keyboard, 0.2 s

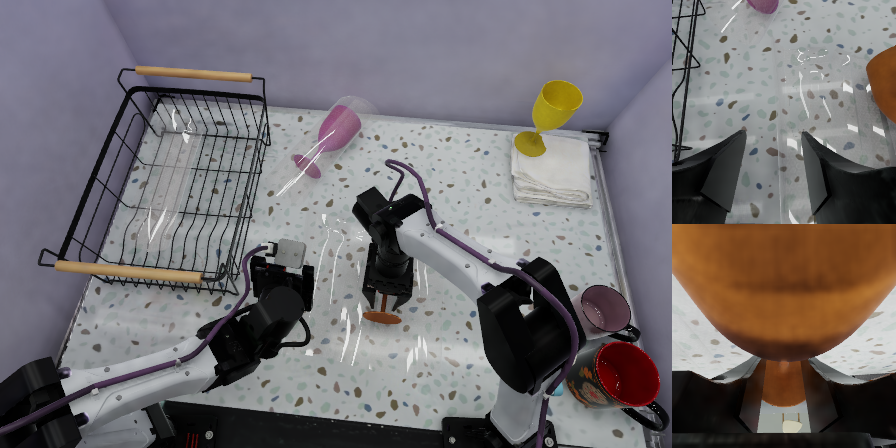R 91 824 234, -1 99 -11, 99 -1 -17, 37. L -87 769 278, 16 40 90, 98 1 -18, 56. Camera 867, 0 90 44, 100 0 0

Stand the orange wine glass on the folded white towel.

R> x1
